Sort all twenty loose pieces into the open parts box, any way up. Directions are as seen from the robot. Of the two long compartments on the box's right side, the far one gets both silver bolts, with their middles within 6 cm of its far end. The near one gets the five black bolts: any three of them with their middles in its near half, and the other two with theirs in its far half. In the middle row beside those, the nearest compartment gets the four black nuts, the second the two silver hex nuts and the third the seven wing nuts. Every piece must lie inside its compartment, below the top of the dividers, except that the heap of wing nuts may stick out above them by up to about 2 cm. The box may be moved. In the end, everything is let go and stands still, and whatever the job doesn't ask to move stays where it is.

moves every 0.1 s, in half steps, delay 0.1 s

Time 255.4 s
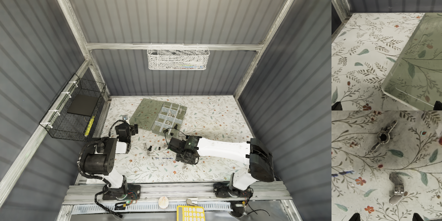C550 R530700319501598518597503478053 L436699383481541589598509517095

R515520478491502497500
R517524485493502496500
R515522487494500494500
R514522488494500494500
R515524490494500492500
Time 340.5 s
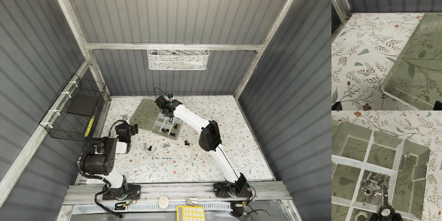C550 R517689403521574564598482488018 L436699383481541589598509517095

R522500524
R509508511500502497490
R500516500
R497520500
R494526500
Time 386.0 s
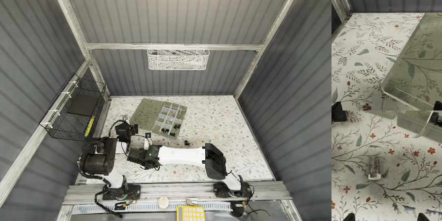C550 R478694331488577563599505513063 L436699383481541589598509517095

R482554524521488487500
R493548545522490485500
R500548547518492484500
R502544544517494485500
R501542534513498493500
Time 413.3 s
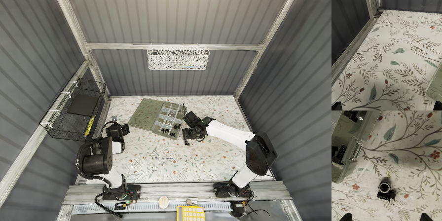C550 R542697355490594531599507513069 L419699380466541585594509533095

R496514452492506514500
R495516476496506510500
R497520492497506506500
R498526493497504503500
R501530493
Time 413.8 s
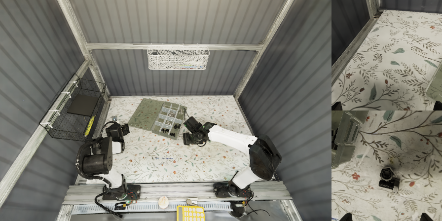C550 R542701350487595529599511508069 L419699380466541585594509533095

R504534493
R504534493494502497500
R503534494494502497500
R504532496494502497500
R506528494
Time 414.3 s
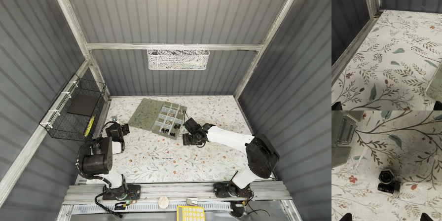C550 R541704350487595529599511506069 L419699380466541585594509533095

R507522493
R508520491
R508518491
R508518491
R508516491
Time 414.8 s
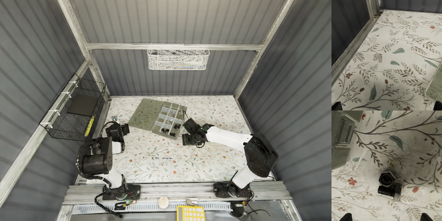C550 R541705350487595529599511506069 L419699380466541585594509533095

R508516491
R510516490
R510516490
R510516490
R508516491
R510516490
R508514491
R507512493
R506512494
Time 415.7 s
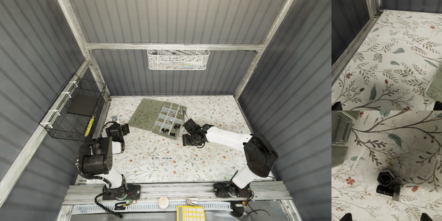C550 R541706350488595528599511506069 L419699380466541585594509533095

R506512494
R504510496
R504508496
R504506496
R503506497
R503506497
R503506497
R503506497
R503506497
R503506497
R503504497
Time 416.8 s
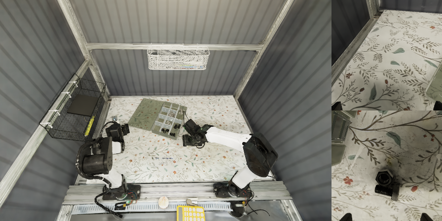C550 R542707349488595528599510506069 L419699380466541585594509533095

R503504497
hold
hold
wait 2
R496512502500512500500
R494524503500524500500
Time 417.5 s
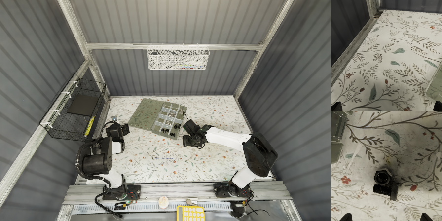C550 R542708349489596527599510506069 L419699380466541585594509533095

R496534507500526500500
R497534509501522499500
R497524511504518498500
R496516513506514500500
R495514511506508500500
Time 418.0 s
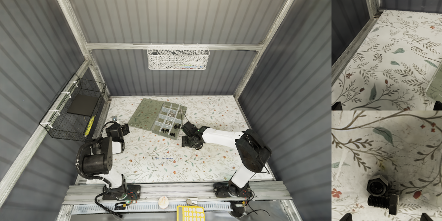C550 R542714349492596526599510493069 L419699380466541585594509533095

R495514509504504498500
R496516507
R496516507
R497512506
R499506504
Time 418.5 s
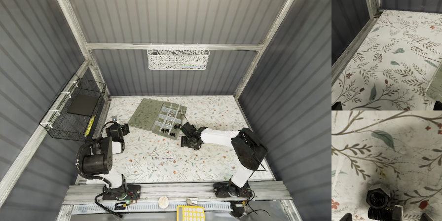C550 R541717351492596527599511490069 L419699380466541585594509533095

hold
hold
hold
hold
hold
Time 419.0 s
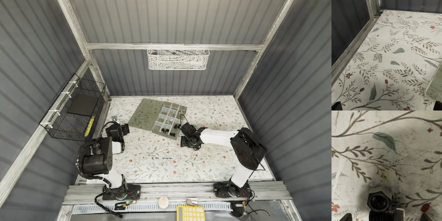C550 R541717351492596528599511491069 L419699380466541585594509533095

hold
hold
hold
R501500499500500500460
R501500499500500500460
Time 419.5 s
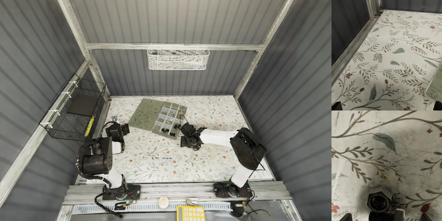C550 R541717351493596529599510491060 L419699380466541585594509533095

R500500500500500500478
R500498500500500500494
R500498500500500500494
R500498500500500500494
R494466497500490500465
R490434496499480501490
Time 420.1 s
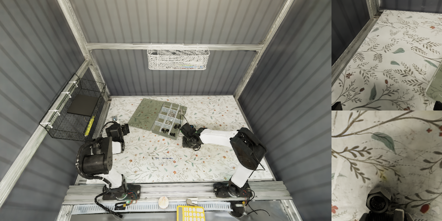C550 R541718351493596529599510491035 L419699380466541585594509533095

R491426497494468494490
R490422504491460492490
R482424505491452492490
R480430498488448489490
R474436498487446488490
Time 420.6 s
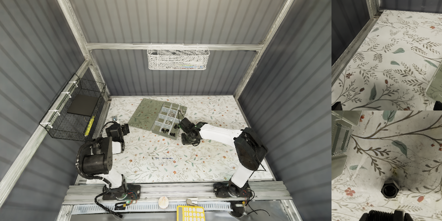C550 R538708353494596526600504508035 L419699380466541585594509533095

R472440503486446486490
R465446508486444486490
R461450509483442486490
R456456511484442488490
R455462512483442489490
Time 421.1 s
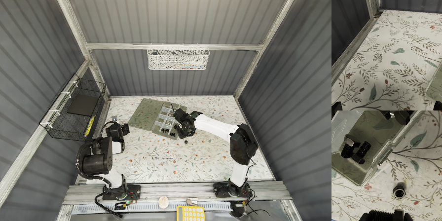C550 R531698359495598520593497537035 L419699380466541585594509533095

R455470512483442489490
R454474514481442491490
R458482509481442491490
R461488507481442491490
R469496498480440492490
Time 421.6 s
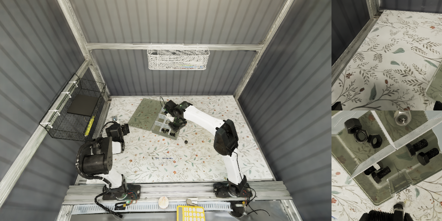C550 R520694368496599514576494564035 L419699380466541585594509533095

R474502495480440492490
R490508490480446495490
R500508492482452496490
R498506493486450500490
R493502502492446506490
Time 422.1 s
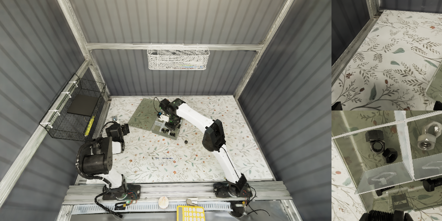C550 R515698371499600507552495585035 L419699380466541585594509533095

R494508497493458504490
R498512493493472502490
R501514493493486502490
R504518490492494500490
R507520490490496499490
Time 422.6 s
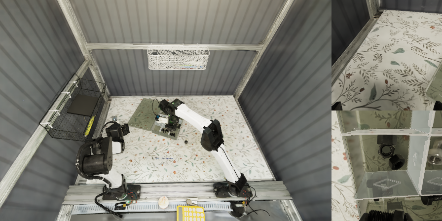C550 R514701371498600505535496593035 L419699380466541585594509533095

R505518491491498497490
R507518490493498499490
R507516490493500499490
R507508490493500499490
R501494496
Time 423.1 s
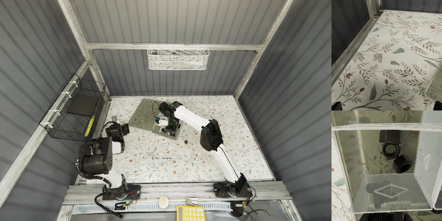C550 R515706370501600502535497594035 L419699380466541585594509533095

R501492496
R501492496
R501490496
R501488496
R501488496
R501488496
R501488496
R501488496
R501488496
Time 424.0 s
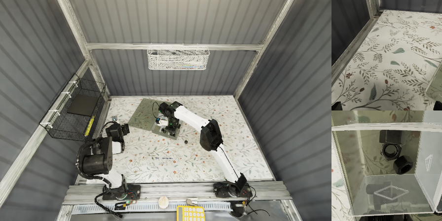C550 R515706370501600502535498594035 L419699380466541585594509533095

R503490494
R504494493
R503498494
R503498497
R503498497
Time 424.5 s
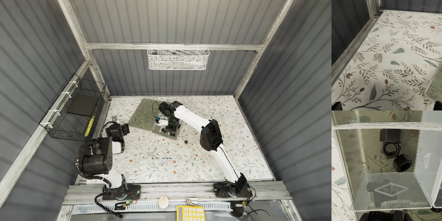C550 R515705370501600502535498594035 L419699380466541585594509533095

hold
hold
hold
hold
hold
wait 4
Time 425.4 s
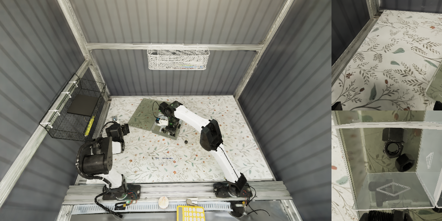C550 R515705370501600501535499594035 L419699380466541585594509533095

hold
hold
R500498500500500500514
R500498500500500500507
R500498500501500501506
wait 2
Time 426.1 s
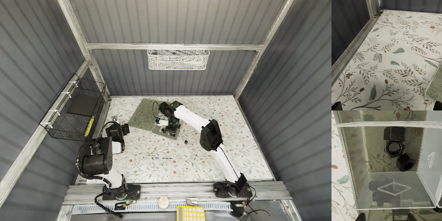C550 R515705369501600500535499594042 L419699380466541585594509533095

R497496503
R497494503
R501456501506506506500
R506416497509512508500
R518414495513524512500
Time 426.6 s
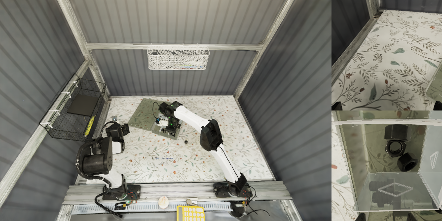C550 R515706369502600500535500594042 L419699380466541585594509533095

R527416498520536517500
R546434486522544518505
R553456485523548519500
R558478483523548519513
R555488486525546521510
